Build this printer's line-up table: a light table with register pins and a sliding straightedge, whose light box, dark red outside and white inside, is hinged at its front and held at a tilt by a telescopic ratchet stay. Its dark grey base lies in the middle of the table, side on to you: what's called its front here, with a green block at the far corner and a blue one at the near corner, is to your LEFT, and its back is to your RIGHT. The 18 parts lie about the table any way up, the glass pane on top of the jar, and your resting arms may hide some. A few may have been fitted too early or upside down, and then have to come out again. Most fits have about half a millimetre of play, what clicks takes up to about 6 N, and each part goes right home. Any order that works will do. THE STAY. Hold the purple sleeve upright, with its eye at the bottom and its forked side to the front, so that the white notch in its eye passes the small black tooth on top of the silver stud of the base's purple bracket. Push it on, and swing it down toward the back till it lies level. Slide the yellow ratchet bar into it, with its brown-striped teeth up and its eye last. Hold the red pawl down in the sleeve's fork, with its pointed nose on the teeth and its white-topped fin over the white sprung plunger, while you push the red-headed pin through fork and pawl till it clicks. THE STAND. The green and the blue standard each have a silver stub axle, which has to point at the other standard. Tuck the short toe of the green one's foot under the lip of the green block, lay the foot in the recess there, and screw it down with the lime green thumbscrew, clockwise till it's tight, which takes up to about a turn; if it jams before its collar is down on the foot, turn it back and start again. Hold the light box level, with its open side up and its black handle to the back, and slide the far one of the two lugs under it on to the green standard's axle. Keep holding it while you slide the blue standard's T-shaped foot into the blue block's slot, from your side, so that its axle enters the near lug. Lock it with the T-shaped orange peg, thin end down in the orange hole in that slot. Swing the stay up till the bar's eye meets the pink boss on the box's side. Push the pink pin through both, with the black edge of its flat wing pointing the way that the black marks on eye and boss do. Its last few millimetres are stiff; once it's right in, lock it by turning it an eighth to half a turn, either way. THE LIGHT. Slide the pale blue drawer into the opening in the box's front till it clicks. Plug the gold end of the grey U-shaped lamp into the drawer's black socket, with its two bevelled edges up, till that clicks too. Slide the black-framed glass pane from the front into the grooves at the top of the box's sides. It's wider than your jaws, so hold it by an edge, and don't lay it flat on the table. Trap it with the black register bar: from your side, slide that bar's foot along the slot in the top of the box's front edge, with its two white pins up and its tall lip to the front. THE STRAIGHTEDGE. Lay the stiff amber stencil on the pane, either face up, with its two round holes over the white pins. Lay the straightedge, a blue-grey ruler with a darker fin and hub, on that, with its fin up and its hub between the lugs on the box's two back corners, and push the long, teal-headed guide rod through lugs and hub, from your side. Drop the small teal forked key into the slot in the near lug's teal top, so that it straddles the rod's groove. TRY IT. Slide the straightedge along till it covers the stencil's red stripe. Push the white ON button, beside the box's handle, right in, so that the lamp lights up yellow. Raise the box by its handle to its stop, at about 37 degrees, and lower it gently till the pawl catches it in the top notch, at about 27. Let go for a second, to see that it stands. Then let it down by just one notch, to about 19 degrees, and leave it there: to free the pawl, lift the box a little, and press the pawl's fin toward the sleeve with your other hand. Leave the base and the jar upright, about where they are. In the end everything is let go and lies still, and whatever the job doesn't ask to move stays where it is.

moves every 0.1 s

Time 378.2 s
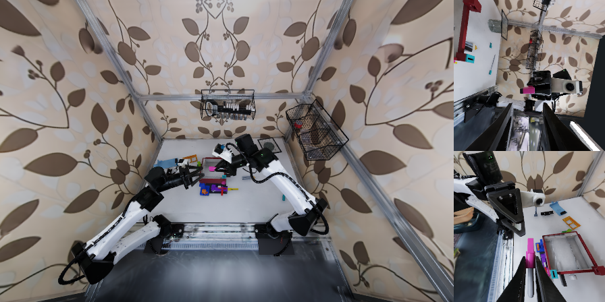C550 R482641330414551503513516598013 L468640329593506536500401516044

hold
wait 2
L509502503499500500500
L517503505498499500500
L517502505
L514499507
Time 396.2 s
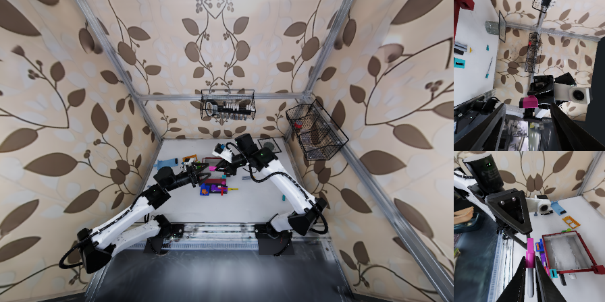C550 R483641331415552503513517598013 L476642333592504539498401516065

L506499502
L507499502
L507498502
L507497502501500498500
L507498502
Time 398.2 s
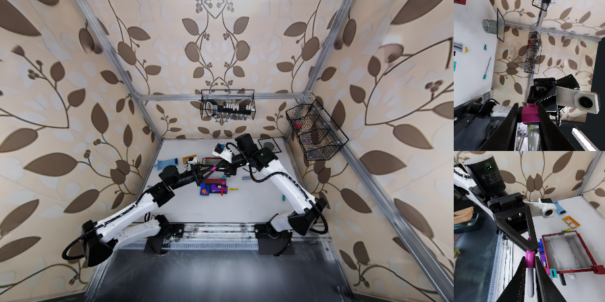C550 R483641331415552503513516598013 L480642335592503539497401516028

L500500500500500500473
L500500500500500500474
L500500500499500500474
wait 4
R500500500500500500518 L501506499509499507490
R500501500500500500518 L503513497518497513490
R500501500500500500515 L505522496530495522490
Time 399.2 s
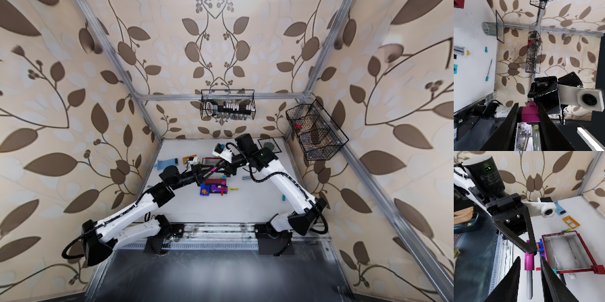C550 R483641331415552503513517598030 L481642334592504539502400507028

L505531495538494530490
R511495500 L502538498542493535490
R520487500 L502545497543494540490
R532488500 L504553494543496544490
R540491499504498501500 L503556495542497546490
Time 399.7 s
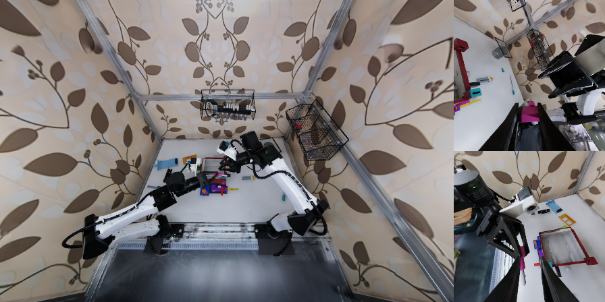C550 R489639334415552506517517597030 L485649330587514548536416460028

R537524494503494499500 L500552500543497546490
R531551491503492498500 L498547502544497546490
R525576491503490497500 L498545501544499547490
R523581497505490499500 L497545501543500548490
R521576502509491501500 L496545501542502548490
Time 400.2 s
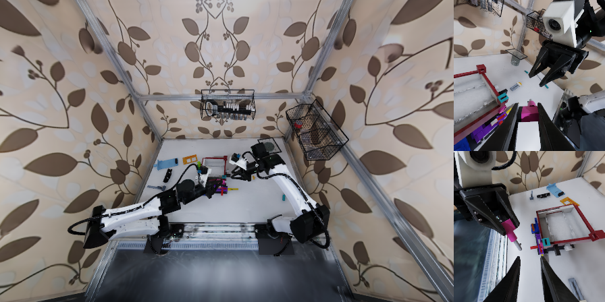C550 R503665333418557502515518597030 L488661328577527557563471428028

R521572504512491503500 L495544501542503549490
R520571504514491505500 L494543501541504549490
R520571506514491506500 L494541500541505550490
R519574507513491506500 L494540500540506550490
R518576507512492506500 L494539500539507550490
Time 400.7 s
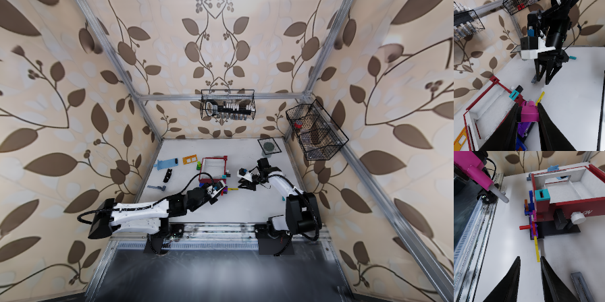C550 R514698335418557502510511599030 L490673326565536566553540425028

R516566506512493507500 L493538500539508550490
R513555505512493507500 L493535500538508549490
R506529504511494507500 L494532499538509549490
R501511500509495506500 L495529499537510548490
R497499496506496505500 L494528500536510548490
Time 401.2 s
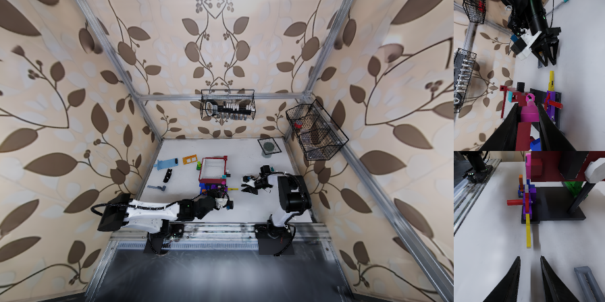C550 R519716339416554505506500600030 L492685324554540574505586450028

R497498493501497504500 L494528500536510548490
R498499490498498503500 L494527500536510549490
R498499489497498503500 L494527499535510549490
R498500490496499503500 L493524499533509546490
R499500492496499502500 L492521499531508544490
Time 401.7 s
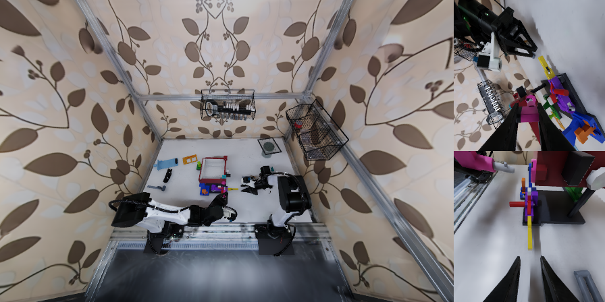C550 R518716338414551504504498600030 L493694323545536582450586489028

R500500495497500501500 L491514501522505531490
R500500497 L490507502514502519490
L489503503508500510490
L489504502505499507490
L489506501504499506490
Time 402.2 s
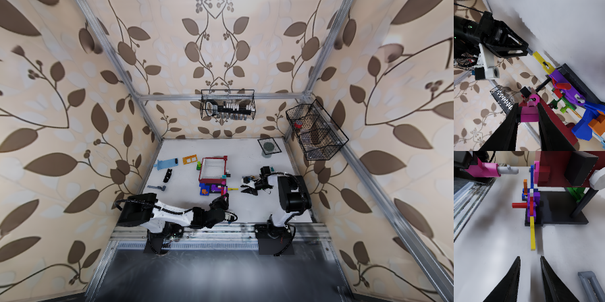C550 R518715337414551503503500600030 L493695323542533585435576503028

L489507501503498506490
L491506500502499504490
L495503500
L497502499
hold
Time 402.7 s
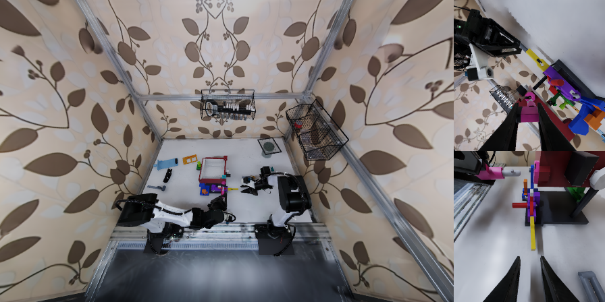C550 R518715337414551503503500600030 L491697323540532586432573504028

hold
hold
hold
hold
R498501502
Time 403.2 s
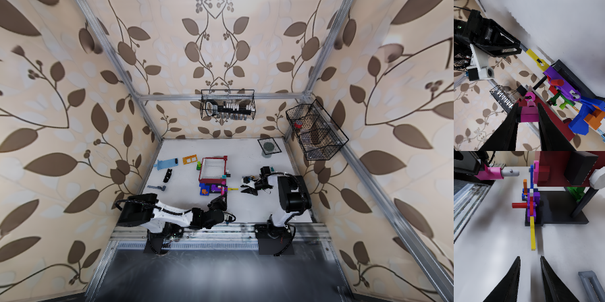C550 R518715337414551503504501600030 L491697323540532586432573504028

R495502504499499500500
R491505504
R490507505
R488507504
R491505503
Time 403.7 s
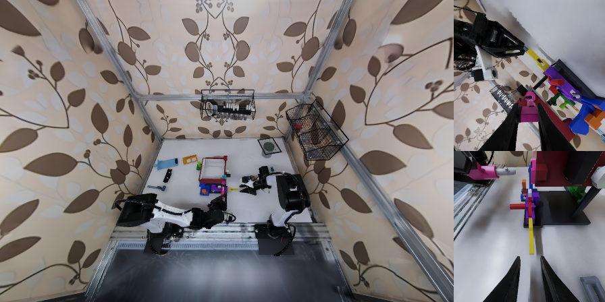C550 R516716337413550502504502600030 L491697323540532586432574504028

R492506502
R492507502
R490509502
R490509502
R492508503
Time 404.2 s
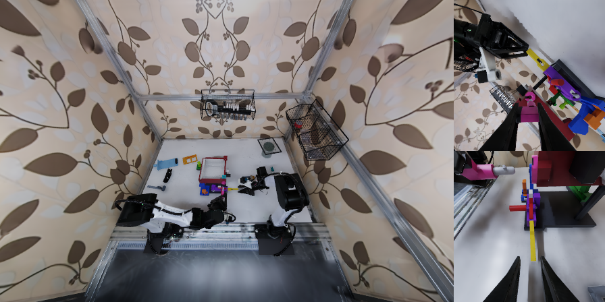C550 R513718337413549502504503600030 L491697323540532586432574504028

R496506503
R498505503
R498505502
R498505501
R498506501
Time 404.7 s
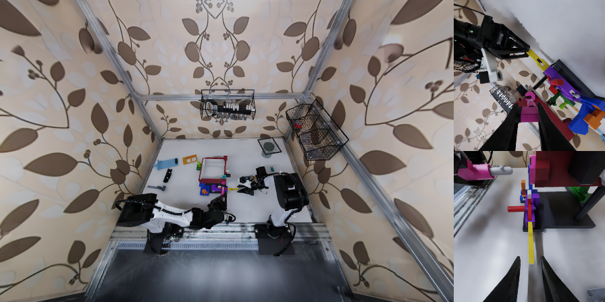C550 R512718338413549502504503600030 L491697323540532586432574504028

R499505500
R500504500
hold
hold
hold
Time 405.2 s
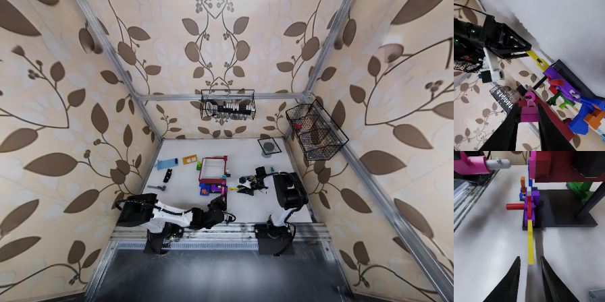C550 R512719338414551502504502600030 L491697323540532586432574504028

R499500500501500500470
R500500500500500500470
R500499500500500500489
R500499500500500500494
R500499500500500500494
R500499500500500500494
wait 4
R500493499500500495493
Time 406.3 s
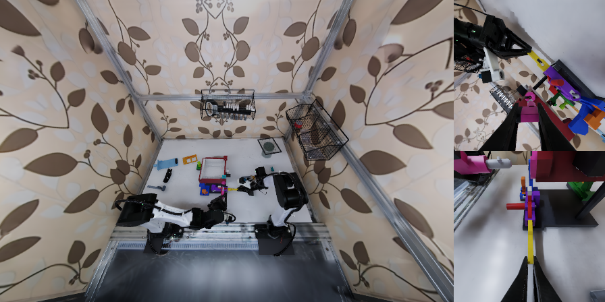C550 R512719338414551502504502600007 L491697323540533586432574504028

R500486498500501490493
R498477499500501483494
R497471501500501479493
R495469501499501477493
R493469500498501476493
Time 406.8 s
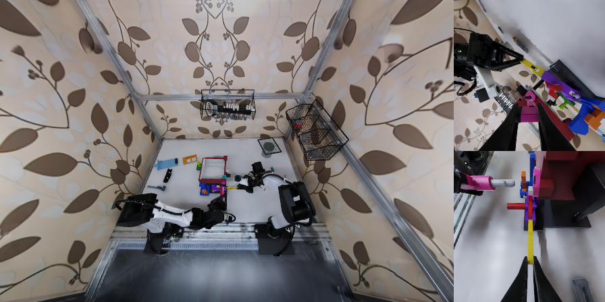C550 R511710337428569503504500600007 L491697323540533586432574504027

R491469499498502476493
R489470499498502476493
R487472498498502477493
R487475498498502479493
R488481499497502483493
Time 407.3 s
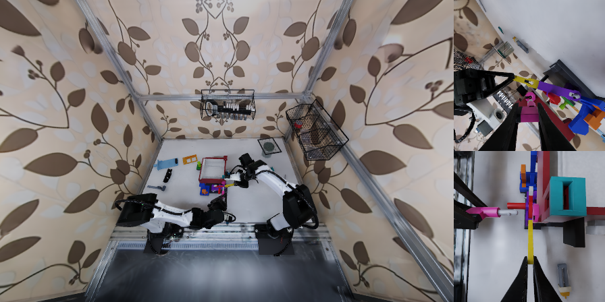C550 R507698337453588503503498600007 L491697323540533586432574504027

R490486499497502486493
R491489499497502489493
R491490499498502490493
R491491500498502490493
R491491500498501490493
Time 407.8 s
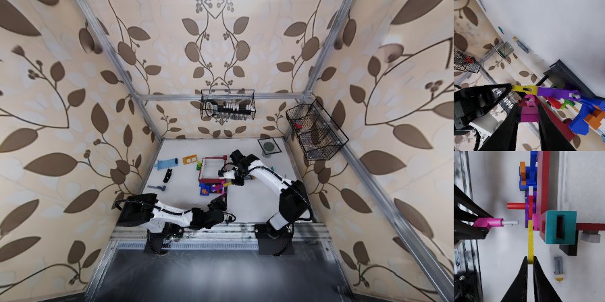C550 R503693337467594502504500600007 L491697323540533586432574504027

R490491501499501490493
R490491501499501490493
R490491501499501490493
R490492502499501490493
R493495502499501493493
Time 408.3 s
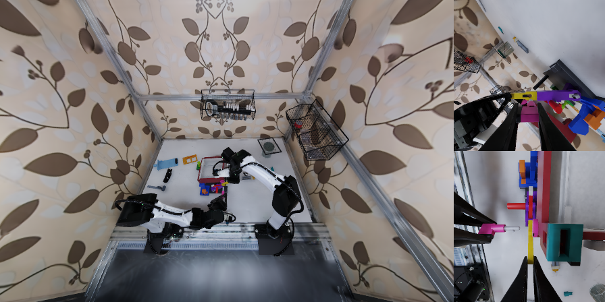C550 R500689338480598501504500600007 L491697323540533586432574504028

R496498501500501496493
R498500501
R498500502
R497500502
R497500503
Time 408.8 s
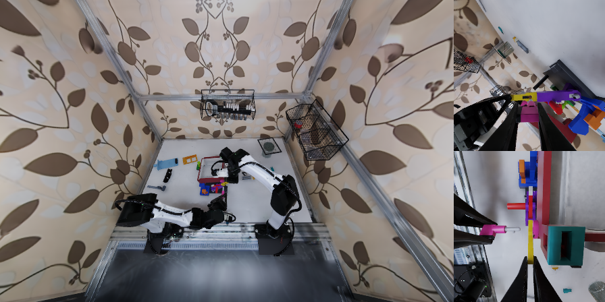C550 R499689337482598501505500600007 L491697323540533586432574504028

R497500503
R498501502
R499501502
R499501502
R499501502
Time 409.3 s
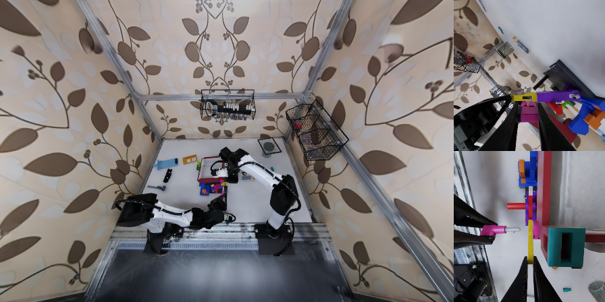C550 R499689337482598501505500600007 L491697323540533586432574504028

R499501502
R500502501
R499501501
R499501501
R500501501
R499501501
R499501501
R500501501
hold
L500500503
L500500506
L500500509
L500499510
L500499509
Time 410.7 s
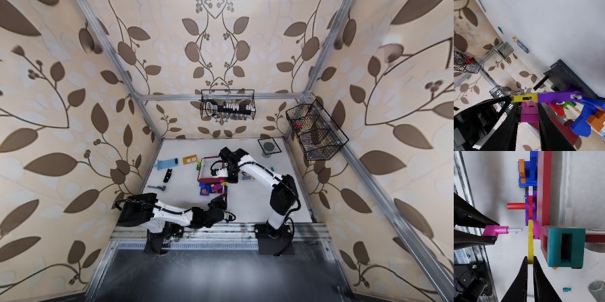C550 R499689338482598501505500600007 L491697324540533585432573504028

L500500506
L500500504
L500500503
L499500504
L499501504
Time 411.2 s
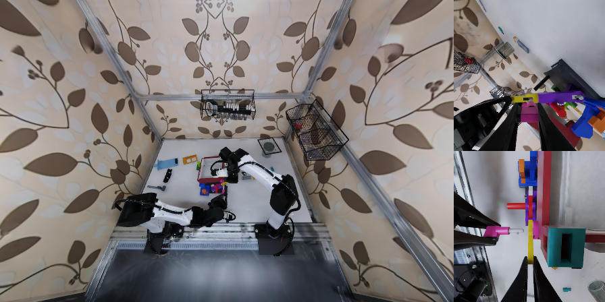C550 R499689338483598501505500600007 L491697325541533585432574504028

L499501503
L499502501
L499503500
L499503500
L498504500
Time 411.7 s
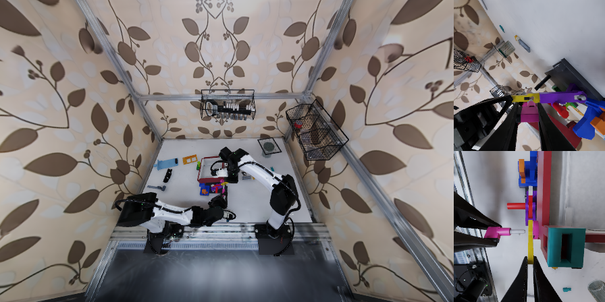C550 R499689338483598501505500600007 L492696326541532585433574504028

L498504500
L499504502498501502490
L500503505497502502490
L500503504498502502490
L500501501498502502490
hold
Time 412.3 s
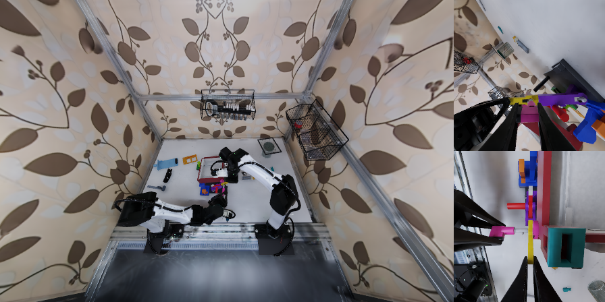C550 R499689338483598501505500600007 L492697327542534584433574503028

hold
hold
L499498500
L499498500
hold
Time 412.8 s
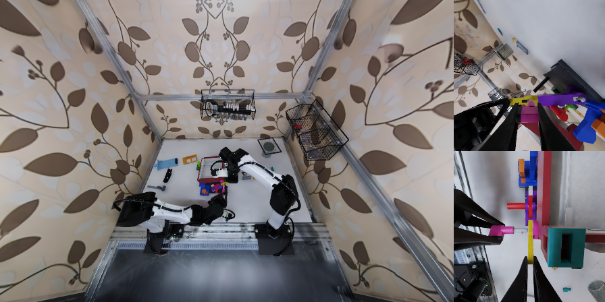C550 R499689338483598501505500600007 L491697327542535584432573503028

hold
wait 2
L501498500
L501498500
R502504501500500503493 L501498498
R504507501500500506493 L501498495
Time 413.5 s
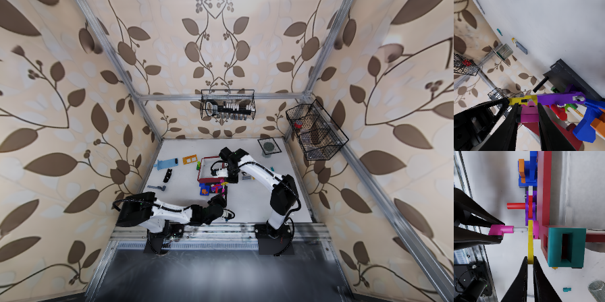C550 R499689337482598501505500600007 L491697327542536584431573503028

R506510501500499508493 L501498494
R507510501500499509493 L500498494
R507510501500498510493 L501497494
R507511501501498510493 L501497496
R507511501501498510493 L500497498
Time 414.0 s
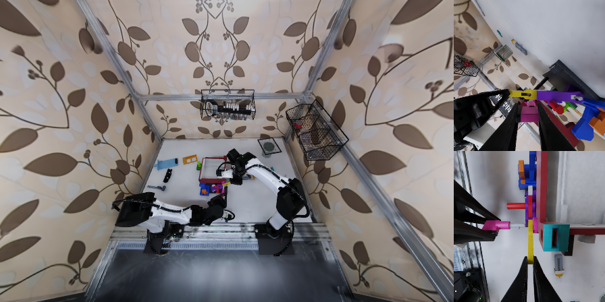C550 R503693337470595501506501600007 L491698326542536583431572503028

R506510501501498509493 L500497498
R505508501501498508493 L500497498
R504507500501498507493 L500498498
R502504498501498504493 L500498499
R500501496
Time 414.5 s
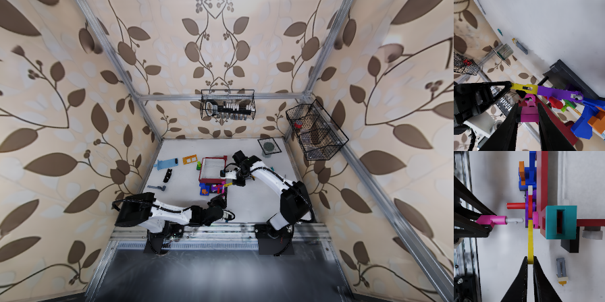C550 R505695337462593501506501600007 L491697325542535584432573503028

R496496497500498497493
R494493497500498494493
R491490497500499491493
R490489497499500490493
R493492496498500493493
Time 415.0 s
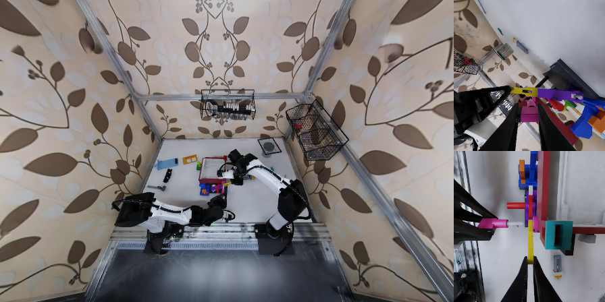C550 R503693337470595502504499600007 L491697325541535584432573503028

R493493496498500494493
R494494496498501495493
R493493496498500494493
R493493497498500494493
R493493497498500494493
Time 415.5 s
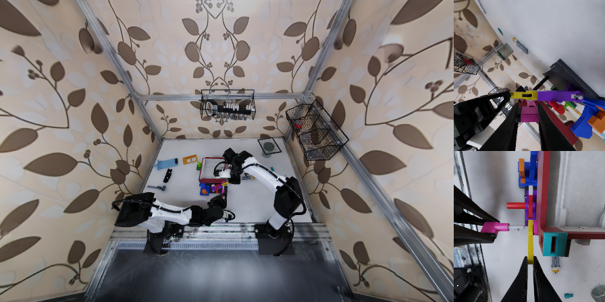C550 R501690338478597502504499600007 L491697325541535584432573503028

R494494498498501495493
R495495498498501496493
R496496498498501497493
R497497498
R498498498
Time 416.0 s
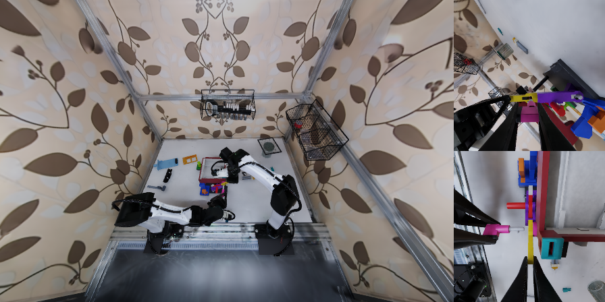C550 R499689338482598501505500600007 L491697325541535584432573503028

R499499498
R499499498
R499499498
R499499498
R498499498
R498498498
R498497498499500499493
R497496498499500498493
R497496498
R497496498
R498497498
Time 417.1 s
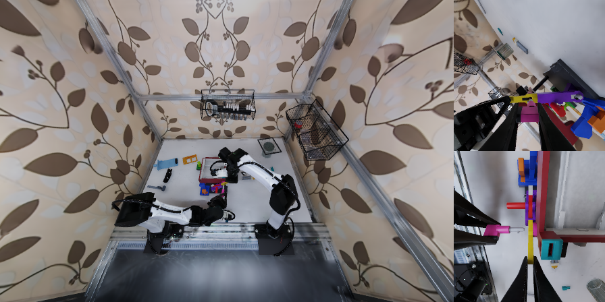C550 R499689338484599501505499600007 L491697325541535584432573503028

R498497498
R498497498
R498497498
R498497498
R498497498
R498497498
R498497498 L501500503
R498497498 L501501506501499499490
R498497498 L501501506
R498497498 L501500506
R498497498 L501502507
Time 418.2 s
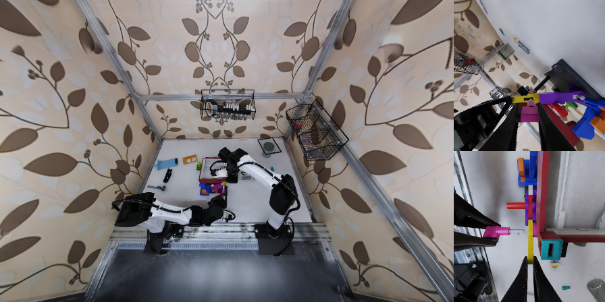C550 R499689338484599501505499600007 L491696325542534584432574504028

R498497498 L500503509
R498497498 L500503509
R498497498 L500504509
R498497498 L501504508
R498497498 L501504506
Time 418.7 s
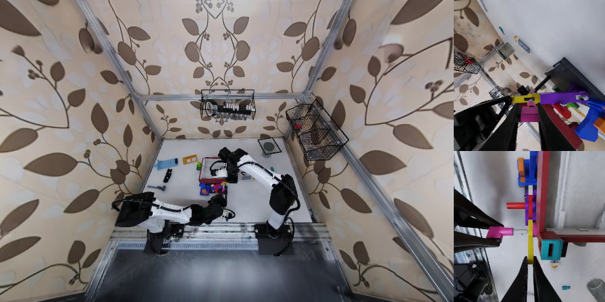C550 R499689338484599501505499600007 L492696327542534584433574504028

R498497498 L500505506
R498497498 L500505506
R498497498 L500504506
R498497498 L499504506
R498497498 L499504506
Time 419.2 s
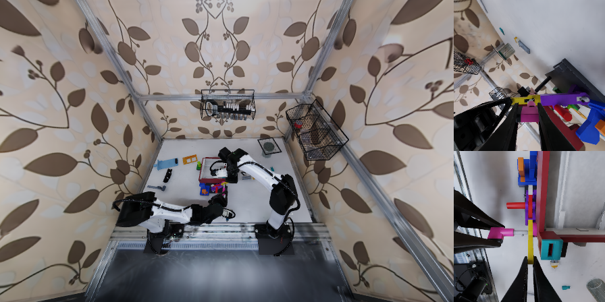C550 R499689338484599501505499600007 L492696327543534584433574504028

R498497498 L498503504
R498497498 L498503504
R498497498 L495501506501497500490
R498497498 L493499507502495500490
R498497498 L491498508502494500490
R498497498 L492499509503493506490
R498497498 L493499509505493512490
R498497498 L492498510502492506490
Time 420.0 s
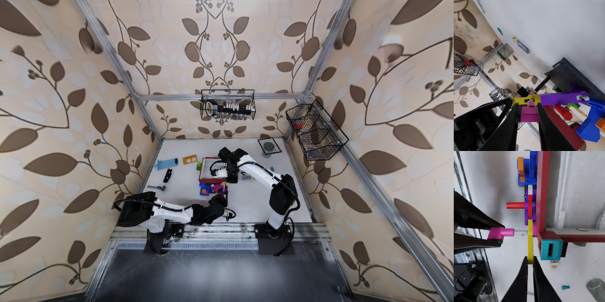C550 R499689338484599502504499600007 L492696327541535584430571504028

R498497498 L492497510500492497490
R498497498 L491497511499495488490
R498497498 L489497511500497483490
R498497498 L490498511501497491490
R498497498 L492498512502495503490
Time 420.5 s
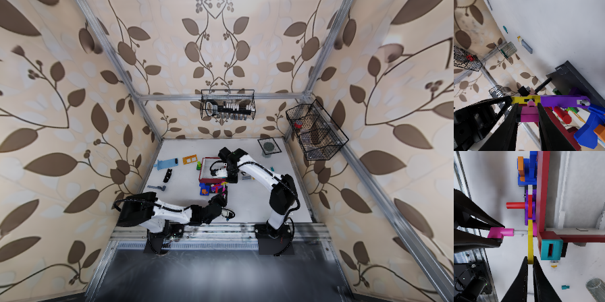C550 R499689338485599502504499600007 L492696327545532584437578504028

R498497497 L492499512502494507490
R498497497 L492499512502494506490
R498497497 L491498511502494504490
R497497497 L491498511502494503490
R498497497 L491498511502494503490
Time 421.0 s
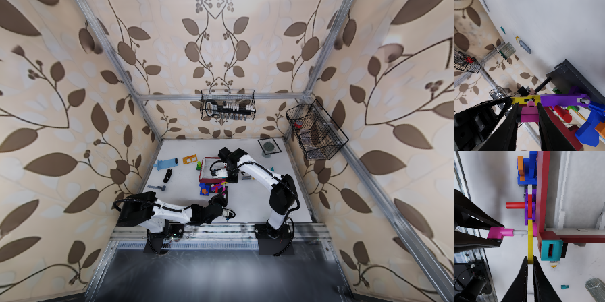C550 R499689338485599502504499600007 L492696327543533584434575504028

R498497497 L491498511502494503490
R497496497 L491498512502494503490
R497497497 L491498511502494502490
R497497497 L492499507502495502490
R497497497 L493500504501496502490
R497496497 L493500503501496502490
R497496497 L493501500501496502490
R497496497 L494501497501497502490
R497497497 L494502495500498502490
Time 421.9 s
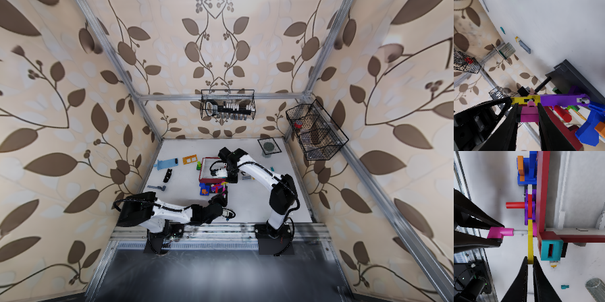C550 R499689338485599502504499600007 L492696327543534584434575504028

R498497497 L494502495500497502490
R497496497 L495502496500498502490
R497496497 L497501494
R498496497 L498500494
R497496497 L498500495
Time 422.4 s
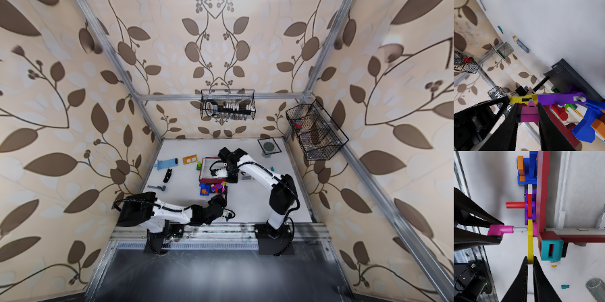C550 R499689338485599502504499600007 L491697327542534584433574503028

R497497497 L498500496
R498497497 L498500496
R498496497 L498500496
R497497497 L499499496
R497496498 L499499498
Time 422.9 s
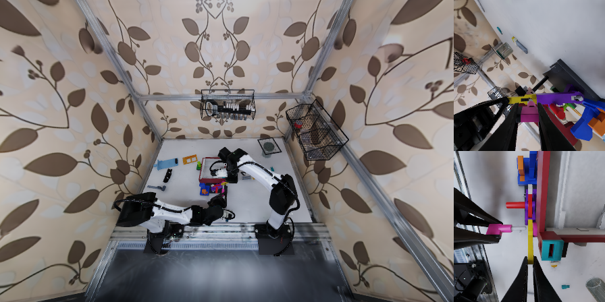C550 R499689338485599502505499600007 L491697326541535584432573503028

R498497498 L500498499
R497496498 L500497500
R498497498 L501497500
R498497498 L501497500
R498497498 L501498500
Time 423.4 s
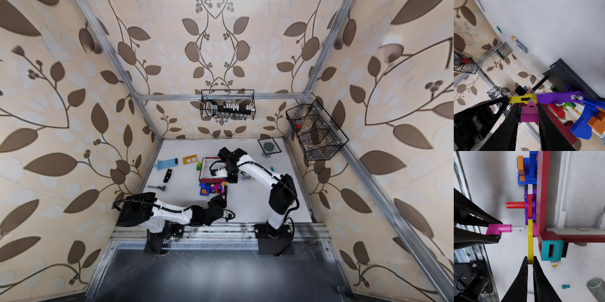C550 R499689338485599501505500600007 L491697326541535585432574502028

R498497498
R498497498
R498497498
R498497498
R499497499
R499498499
R499498499
R499498499
R499498499
R499498499
R499498499
R499498499
R499498499
R499498499
R499498499 L501500501502499499490
R499498499
R499498499
